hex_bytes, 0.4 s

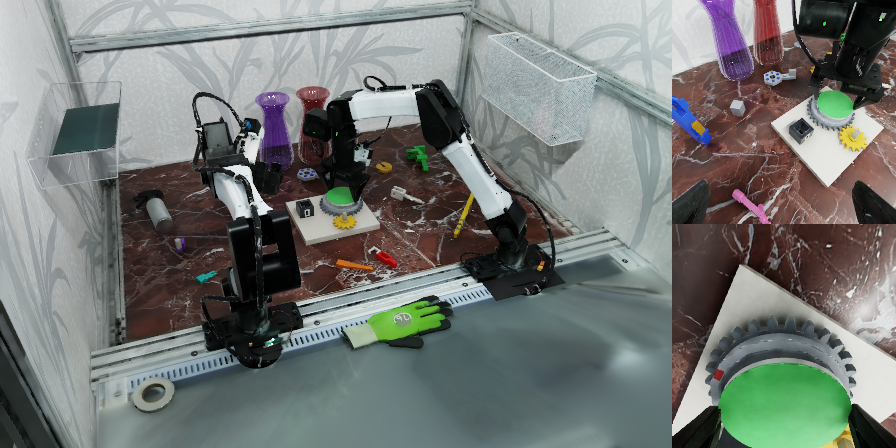R 17 801 1217, 0 100 0, 78 0 -62, 83. L -171 643 1055, 29 48 83, 94 -1 -33, 94. Camera 861, 0 60 80, 100 0 0

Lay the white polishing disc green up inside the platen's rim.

8057FA8048018088058CD800800800800800800000
